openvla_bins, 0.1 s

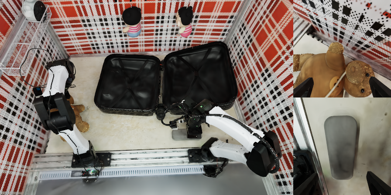R 228 170 872, 1 51 86, 0 -86 51, 81. L -473 15 860, -60 61 51, -51 -79 35, 87. Camera 930, -1 -50 -86

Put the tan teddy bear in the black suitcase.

128 128 128 128 128 128 230 128 129 130 127 129 128 248
